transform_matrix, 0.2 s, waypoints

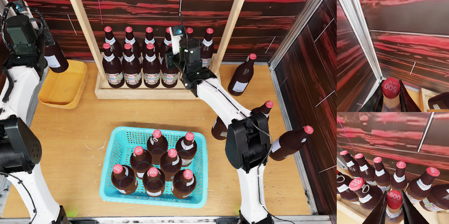R 619 -53 239, 89 32 -32, 34 -94 0, 28. L 634 423 314, 92 31 -24, 32 -95 0, 29. Camera -7 -12 867, 48 -4 -88, -1 -100 3
right matrix: 0.303 0.344 0.889 0.619 0.112 -0.939 0.325 -0.053 0.947 0.001 -0.323 0.239; gripper: 0.028
left matrix: 0.231 0.321 0.919 0.634 0.079 -0.947 0.311 0.423 0.970 0.001 -0.244 0.314; gripper: 0.029

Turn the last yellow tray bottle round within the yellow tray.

right matrix: 0.304 0.344 0.889 0.618 0.113 -0.939 0.325 -0.053 0.946 0.001 -0.324 0.239; gripper: 0.000
left matrix: 0.240 0.321 0.916 0.638 0.084 -0.947 0.310 0.423 0.967 0.003 -0.254 0.303; gripper: 0.000
